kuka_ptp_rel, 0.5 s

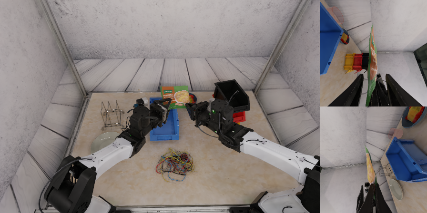R joints 37 80 57 8 3 91, 376 -44 284, 81 53 -24, -21 -12 -97, 5. L joints -32 83 49 30 7 -88, 382 42 284, 77 -63 -6, 2 -6 100, 46. Camera -140 88 867, 66 -1 -75, -2 -100 0

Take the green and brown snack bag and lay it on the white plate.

R: PTP_REL {A1 -0.10, A2 0.09, A3 0.18, A4 -0.15, A5 -0.18, A6 0.07}
R: GRIP(0.0)
L: PTP_REL {A1 -0.04, A2 -0.07, A3 0.20, A4 -0.29, A5 -0.16, A6 0.25}
L: GRIP(0.0)
